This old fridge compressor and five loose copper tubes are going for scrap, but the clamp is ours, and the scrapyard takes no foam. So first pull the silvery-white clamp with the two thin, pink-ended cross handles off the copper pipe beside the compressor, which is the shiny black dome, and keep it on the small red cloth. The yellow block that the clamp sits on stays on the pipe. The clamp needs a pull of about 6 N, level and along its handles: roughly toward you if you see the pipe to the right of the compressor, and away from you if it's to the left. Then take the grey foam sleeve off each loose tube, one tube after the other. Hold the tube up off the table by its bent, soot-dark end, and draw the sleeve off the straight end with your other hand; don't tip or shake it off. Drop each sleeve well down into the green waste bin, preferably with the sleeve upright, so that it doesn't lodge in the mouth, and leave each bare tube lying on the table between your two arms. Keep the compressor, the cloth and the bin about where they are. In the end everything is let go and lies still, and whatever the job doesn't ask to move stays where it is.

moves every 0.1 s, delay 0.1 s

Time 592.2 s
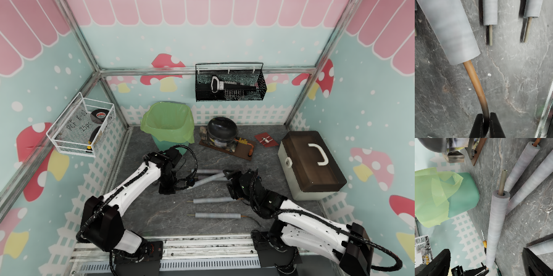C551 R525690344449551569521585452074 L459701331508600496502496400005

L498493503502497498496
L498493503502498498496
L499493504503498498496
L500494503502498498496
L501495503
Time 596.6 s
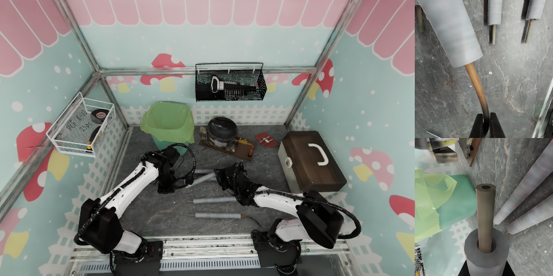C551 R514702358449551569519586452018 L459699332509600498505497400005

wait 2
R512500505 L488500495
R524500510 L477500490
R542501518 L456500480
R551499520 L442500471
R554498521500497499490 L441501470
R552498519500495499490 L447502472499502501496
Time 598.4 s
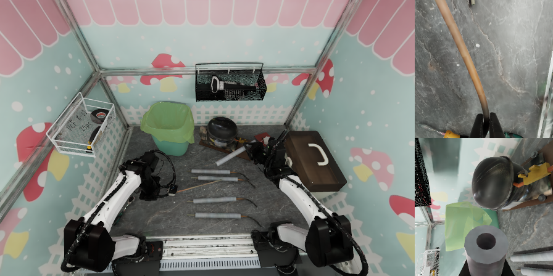C551 R549669380452533581534593483018 L444703326510599497492498400005

R485413505526500481490 L538519527501510500496
R481411505528500481490 L539518528502510499496
R471415509529500481490 L537517525502509499496
R464421513530500480490 L534518522501509499496
R452432519530500480490 L529517518500507499496
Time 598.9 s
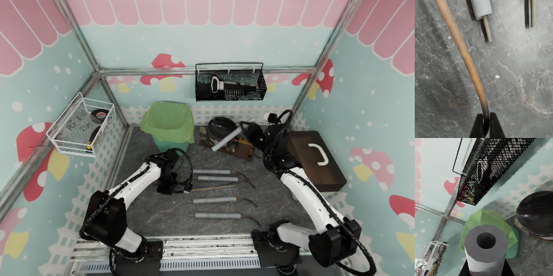C551 R536632384452510587554582520017 L460711336510599496475498403005

R446435521531501481490 L526518516500507499496
R437442523532501483490 L520518511500506500496
R433446523533502484490 L516519507499505500496
R430453523532502486490 L512519505499504500496
R428457523531502487490 L509520504499503500496
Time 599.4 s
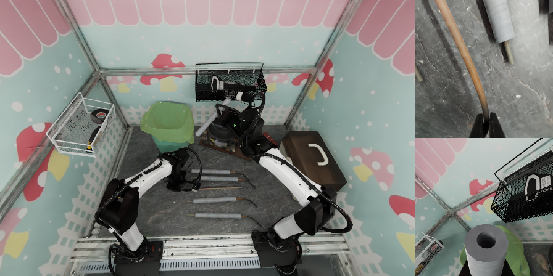C551 R510619393448494585567559545017 L467716341510599496469499405005

R428463523529501488490 L507521503499503500496
R428468522528501488490 L506522501499503500496
R439489520520499488490 L503524498498503500496
R447510519512498488490 L501527495497502501496
R461533516501498488490 L499528493497502501496
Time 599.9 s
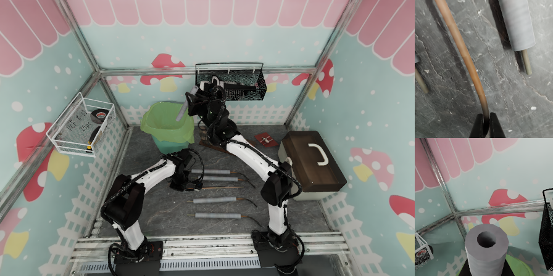C551 R480614404443479579573531561017 L470721344511599498468501405005

R468545515495497488490 L499528492497502501496
R471554512490495488490 L499524493497502501496
R470558512488494489490 L500520493497502501496
R472554510488494490490 L500516493497502501496
R474550508489494491490 L499514491497502501496
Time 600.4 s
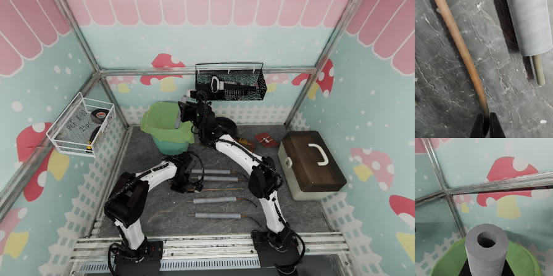C551 R469634412439494579576524560017 L470726344511599498468502405005

R479536504491495494490 L498513490496502501496
R483523501494496496490 L497512490496502502496
R488509498496497499490 L497512490496502502496
R491500496498497500490 L497511490496502502496
R492496495 L497510491496502501496
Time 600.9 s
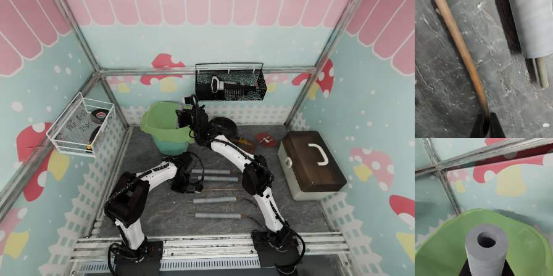C551 R465648415437508577576523560017 L470727344511599498468502405005

R492495495 L499506494497501501496
R492496495 L498503496
R493497495 L498502497
R493498496 L497501498
R495500497 L497501498
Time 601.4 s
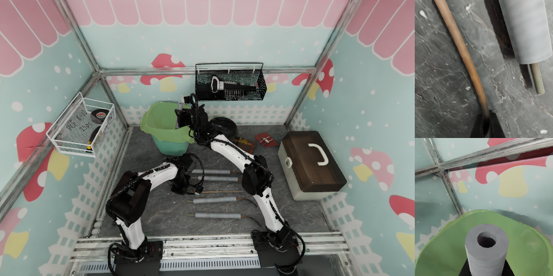C551 R463647414436507576575523561017 L471729342512599495467499406005

R497501499 L497501498
L497501498
L497501498
L497501498
L497501498
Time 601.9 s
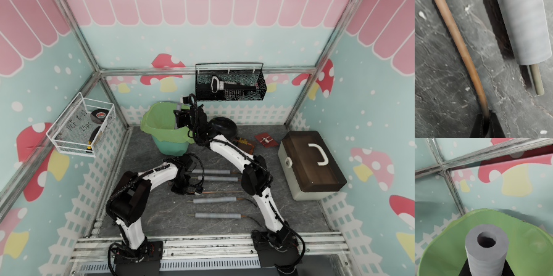C551 R462647414435508575575524562017 L471729342511599495466499406005

L497501499
L497501499
L497501499
L498501499
L498500499
L498500499
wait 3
R501499501500500501535 L499500501500500500518
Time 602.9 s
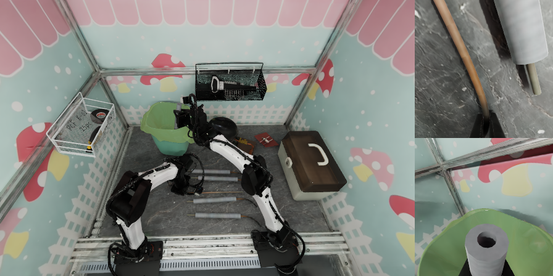C551 R462647414435508575575524562017 L470729342511599494466498406005

R501499500500500501535 L499500501501500500518
R501500500500500500525 L501500501501500499514
L505498504501500497500
L507497505502500496500
L507497505502500496500
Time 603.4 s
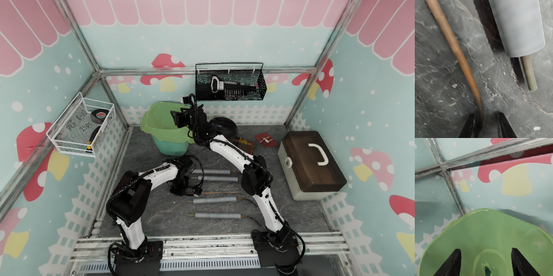C551 R462647414435508575575524562051 L468730340507600493466496406022

L507497505502500496500
L507497505502500496500
L507497505502500496500
R508497490498499497500 L506485505502500496500
R516495481496497493500 L505473505502500496500
R536496463492494485500 L505456505503491494500
R553485447490490480500 L505442505504482490500
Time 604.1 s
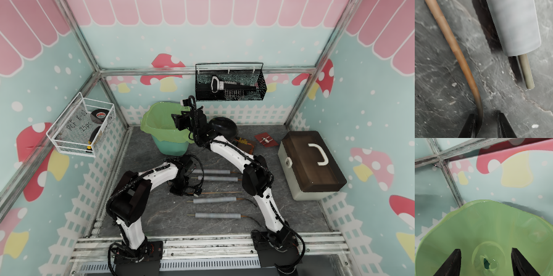C551 R463653412434516574575523562051 L468728340507600493466495406022

R569489443489488476500 L506443503505471487500
R575501447488487474500 L505453501505463485500
R573534454485486470494 L504466500503458484500
R568564459482485467494 L504475499502456483500
R564580461479484466492 L505479501503455483500
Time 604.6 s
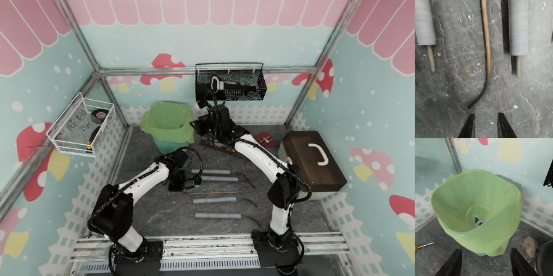C551 R489650396434542563572511568048 L469713340518598504498504400022

R564580460480484468500 L507478505505454482500
R566568459482484470494 L509477507505454480500
R567559457483483472500 L510476509504454478500
R566553458484483473495 L510477509503455477500
R566554457484483473500 L510477509502456475500
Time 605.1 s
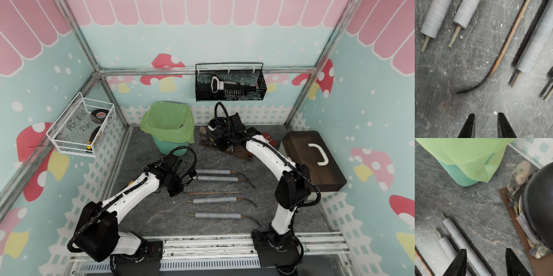C551 R513680387451578539565502576038 L468708338527595518549503413022

R566557456483483473494 L511477509501458474500
R568557457483483472500 L511476509500459472500
R567553460484484473495 L512476510500459471507
R565552463484484473500 L511476510500460470507
R553549468486486477500 L511475510499460469512
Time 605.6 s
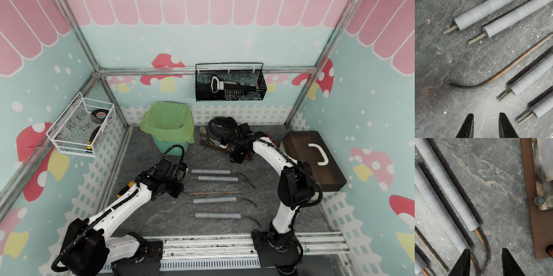C551 R537702376474595517552499585031 L468705337535588532584485448026

R543547472487488480500 L511474510499461468509
R529545478489492486500 L511474511499462467513
R518543485493494491500 L510474511499463466509
R510536491495496495500 L510474511499463466512
R506531493497498497500 L509473511500463466508
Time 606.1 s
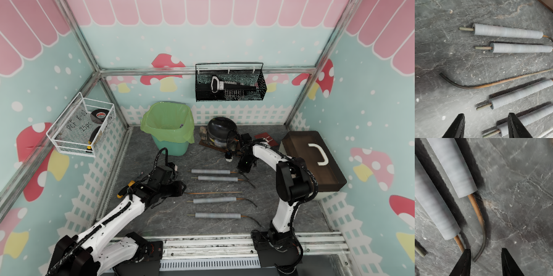C551 R549721370491599505542500591030 L470702335543577547588453495047

R504523495497499498500 L508472512500463466512
R504518494497499498500 L505471514500462466508
R503512493497499498500 L504471514500462465511
R504508491496499498500 L503471514500462465508
R504505489495499498500 L502472513500463466510
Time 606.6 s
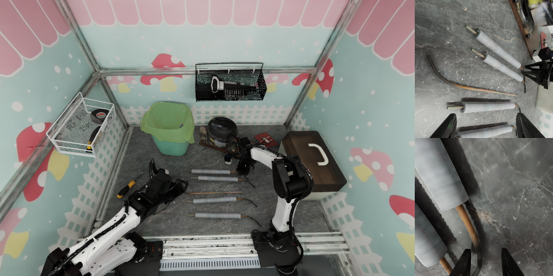C551 R548727372491599507542497591030 L472699334545567559567431528063

R505505488495499498500 L501471514501464466506
R505505487494499497500 L500473514502468470507
R505505487494499497500 L498474513502471473500
R504504488494499498500 L498475513503477478500
R504503490495499498500 L498477512504482482500
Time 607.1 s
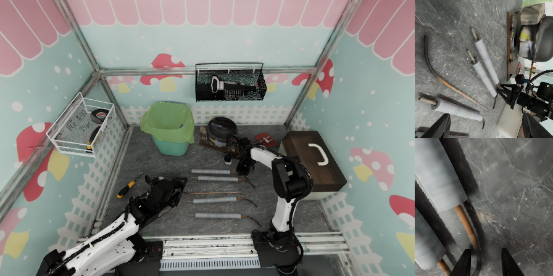C551 R549727371492599506542498591030 L473697335540559571532419549074

R503501492497499499500 L498480510505487486500
R501500495 L499482509506491490500
R500500497 L499482508506494492500
L500482508506496493500
L500482507506496494500
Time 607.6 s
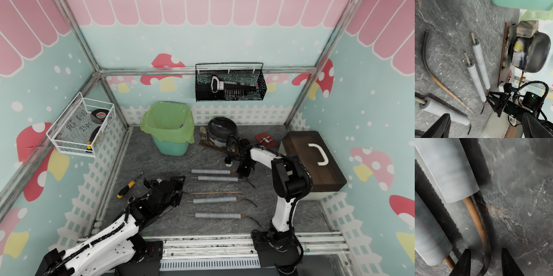C551 R550728369493600502541501591030 L472695336537556574519417553074

L501485506506497495500
R500498501 L501490504504498497500
R500498502 L501494503
R500498502 L501498501
R499498501 L500500500
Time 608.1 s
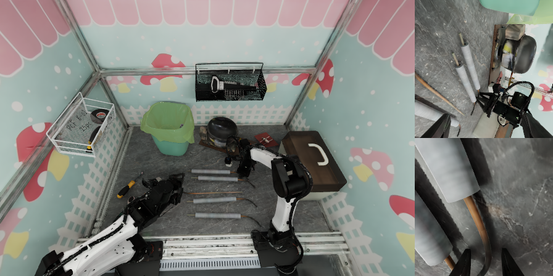C551 R550728369493600502541501591030 L472691338537550579513414549074

R499498501
R499498501
R500498502
R500499502
R499499501
R499499501
hold
R500499501
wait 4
R500499500500500500483
R500499500500500500483
R500499500500500500490
hold
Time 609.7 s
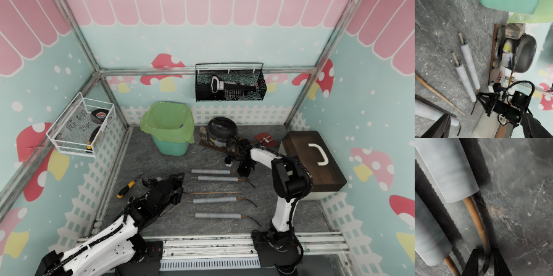C551 R550728369493600503541500591014 L473691338537550578514414549074

hold
hold
R500500500500500500494
R500500500500500500494
hold
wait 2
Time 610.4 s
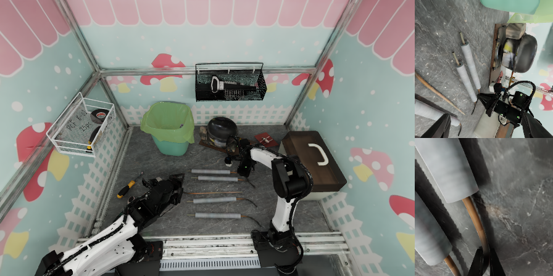C551 R550728369493600503541500591006 L473691338537550578514414549074

hold
R500500500500500500494
R500500500500500500494
R500500500500501500495
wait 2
R500488500
R501476500
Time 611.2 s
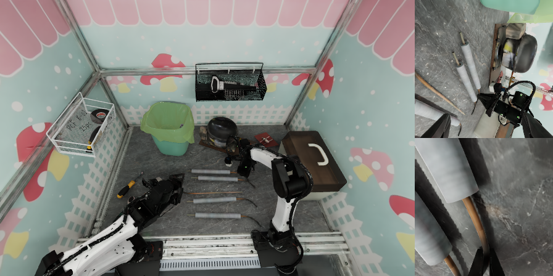C551 R550728369493600503541500591005 L473691338537550578514414549074

R498454492500502500496
R494436486501504500496
R485439463500508500496
R476450441498512500496
R473467428495514499496
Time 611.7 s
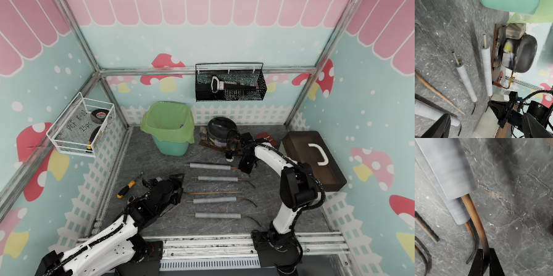C551 R547709364492599508544496590005 L473691338537550578514414549074

R475478427493517499496
R482485441494518498496
R486487453496518498496
R492492467497515498496
R495495477497512498496
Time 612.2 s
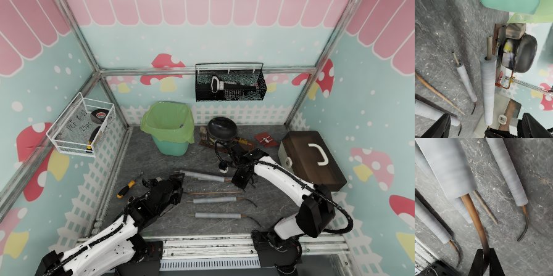C551 R537698340492600506554499584005 L473691338537550578514414549074

R499499488498509498496
R500501495499506498496
R500502499500504499496
hold
hold
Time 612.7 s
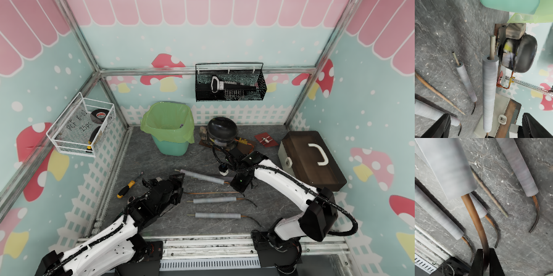C551 R536697336494600505561500579005 L473691338537550578514414549074

hold
hold
hold
hold
hold
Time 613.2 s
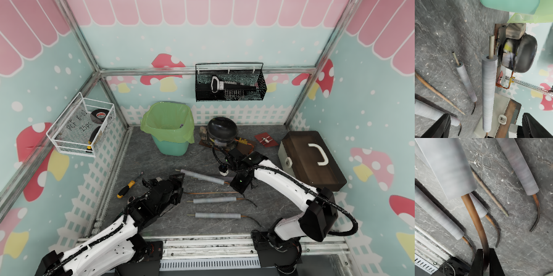C551 R536697335494600505562500579005 L473691338537550578514414549074

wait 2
L505504508
L509508516
L517515529500501499500
L522517540501501497500
L523514541503502496491
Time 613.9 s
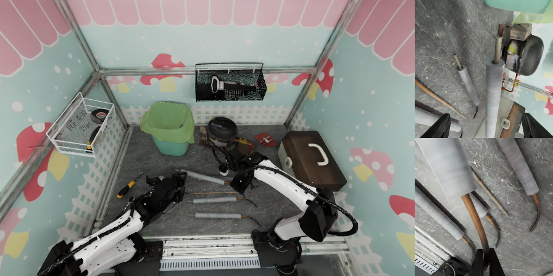C551 R536697335494600505562500579005 L475697342535554576516416552074

L524505538505502495491
L520495530507502494487
L516493524507502495492
L508494515505501496478
L504496509503501498481
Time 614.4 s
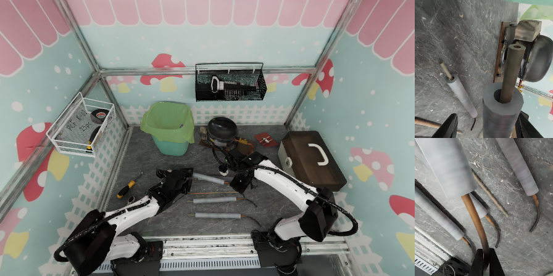C551 R536697335494600505562500579005 L481702353537553576515415551055

L502497505502501498489
L501498504
L500499503
L500500503
L500501502501500500470
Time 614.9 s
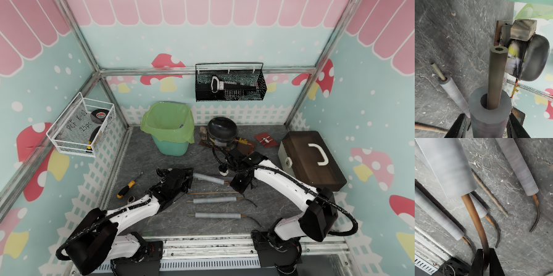C551 R536697335494600505562500579005 L482701355538550577513414549041

L501502501500500500470
L500502501500500500483
L500501500500500500491
L499501500500500500492
L499501499500500501492
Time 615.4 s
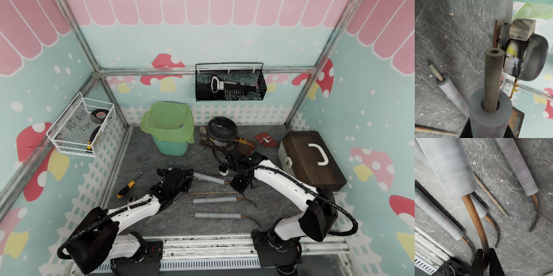C551 R536697335494600505562499579005 L482701355539550578513414549019

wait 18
R512499496 L487501503
R525499493 L475502507
R546498487 L456501512
R562494483 L446498516
R562493482 L444497516501503499490
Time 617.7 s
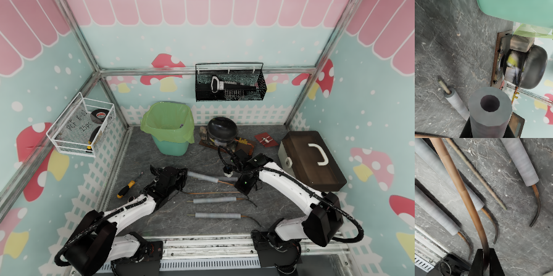C551 R544699334494600504562501578005 L472702358536551578513414550019

R555494483 L445499515500505499490
R539497487500497499496 L447502513500506499490
R527499489499496499496 L449501512500508499490
R513501498499495499496 L459484513503509503490
R504502506500495500496 L467466516505510507490
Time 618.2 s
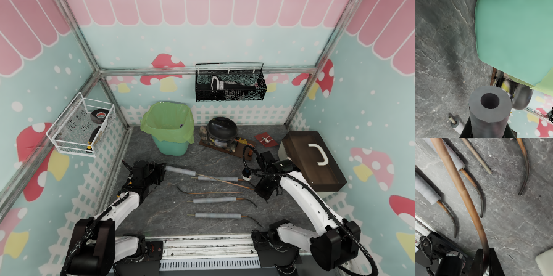C551 R562697329494600505563500578005 L444703365532551580510415551019

R497506518500494500496 L485435517510510513490
R493509529501493501496 L495418515513509517490
R489511542502492502496 L500410510514507521490
R486510553505491503496 L499410508513504523490
R484509559506490503496 L497415508511502524490
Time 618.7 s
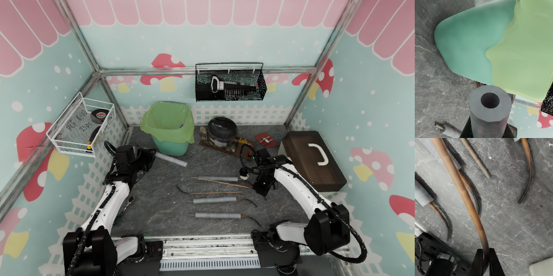C551 R561703335495600499556504583005 L437676372531544584529411536019

R484510560506489503496 L495419508510500524490
R484510559506489503496 L493421511510499525490
R485510557506489503496 L492424515510499526490
R487509552505490503496 L490429524510499528490
R489508547504491503496 L488431531511499529490
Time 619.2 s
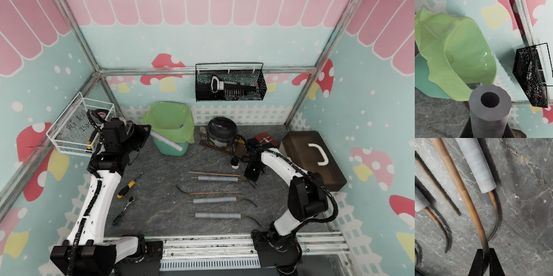C551 R554710356494600500545503589005 L437638376522535591555418518019

R491508539504492503496 L486436544513499531490
R493509532503494502496 L485441553515500532490
R495511524502495502496 L483456566516500533490
R497511520502496502496 L481467576516500534490
R498512515502497502496 L484487578513501534490
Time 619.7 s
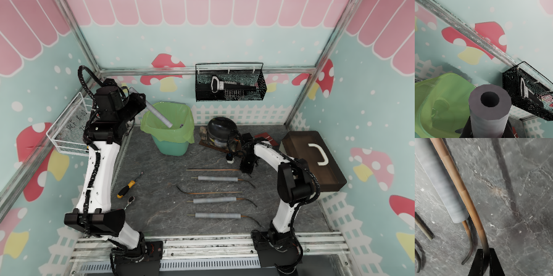C551 R550716367493600500537502593005 L433613396513522597581442502019

R499513513503498502496 L485500577512501534490
R500514511502499502496 L494527555504501530490
R501518508 L503543535498502527490
R502520504 L509553519494502523490
R502521502 L514550513495502520490
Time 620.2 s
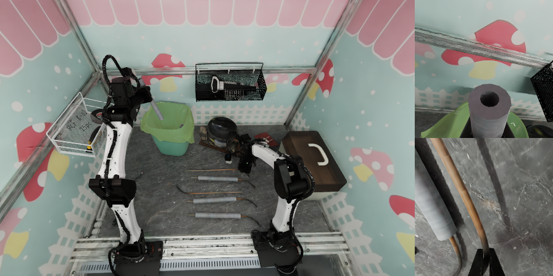C551 R549722370492600502534501594005 L429625420509526596597474497019

R502516502 L518545509496503518490
R502512503 L518537506498502517490
R502507503 L514524506501501515490
R502505502 L511518506502501513490
R503503501 L506506506503500509490
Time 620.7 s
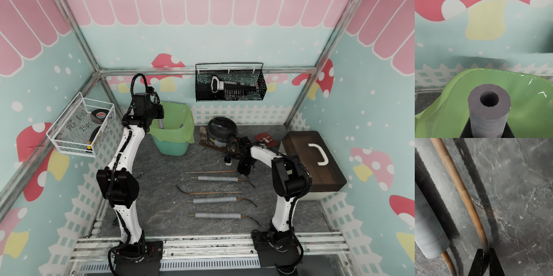C551 R549726371491600503534501594005 L437654423508546589600495494019

R503503500 L503501507504499507490
R503503500 L501495507505499504490
R503503499 L501495507505499502490
R503503499 L501494506504499501490
R502502499 L501493506505499500490
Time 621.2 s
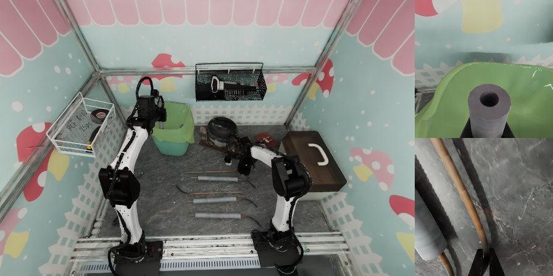C551 R550727371491600502535501594005 L438657423505547588600502493019

L501493506505499500490
L501493506504499500490
L501493505504499500490
L501494504
L501496503
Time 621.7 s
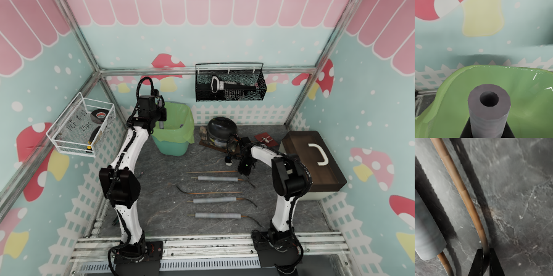C551 R550727371491600502535501594005 L438656424505545589600503493019

L500499502
hold
hold
L500502500
L500502500
L500502500
L500502500
L500502500
L500502500
L500502500
L500502500
L500502500
L500502500
hold
L500502500
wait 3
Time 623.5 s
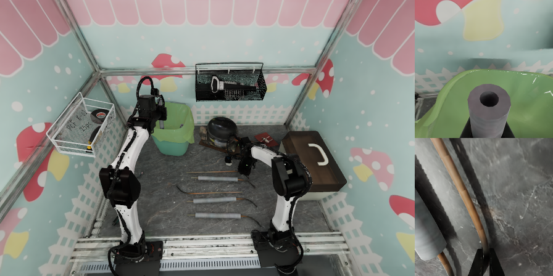C551 R550727371491600502535502594005 L438655424504543590600503494019

hold
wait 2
R500500500500500500518 L500499500500500500535
R500500500500500500518 L500499500500500500535
R500500500500500500514 L500499500500500500524
hold
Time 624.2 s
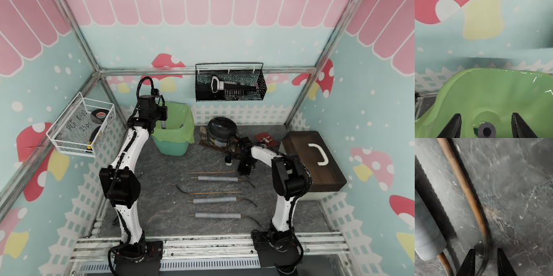C551 R550727371490600502535502594021 L438655424504544590600503494052

hold
hold
hold
hold
R501487500 L499499489499499496500
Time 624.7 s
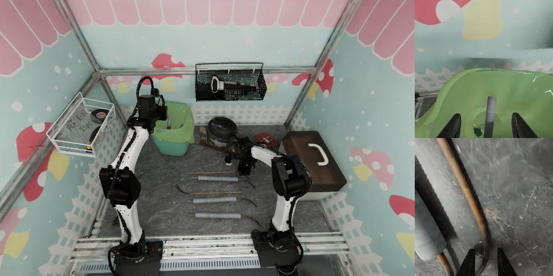C551 R550727371490600502535502594021 L438655424504543590600503494052

R501475500 L499498477497497491500
R509459490500508499500 L498496453494495483500
R516445482502516499500 L497485431494493476500
R525454467502526499505 L501475415495491469500
R531470457501533498505 L506473410496489464500
